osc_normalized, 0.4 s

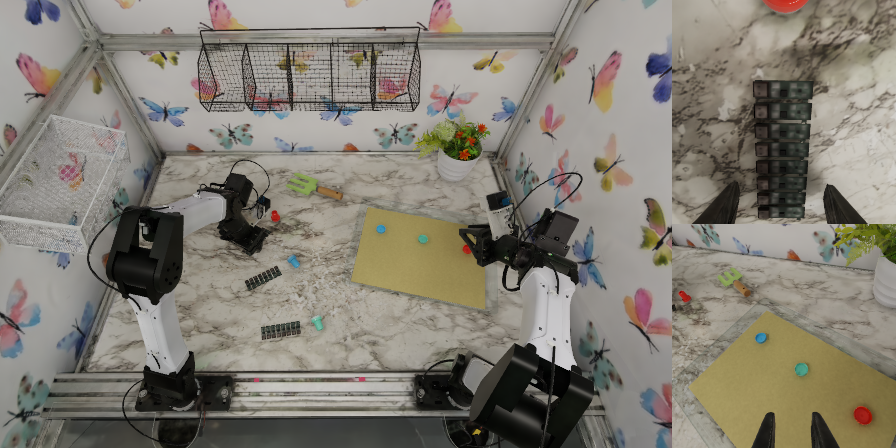R 297 -327 206, 74 44 -51, 43 -89 -13, 23. L 380 209 21, 15 -8 -99, -51 -86 0, 57. Camera -142 -29 878, 57 0 -82, 0 -100 0

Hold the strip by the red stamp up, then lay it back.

[0.000, 0.000, 0.000, 0.000, 0.000, 0.000, 0.52, -0.004, 0.000, -0.014, -0.004, 0.012, -0.004, -0.19]
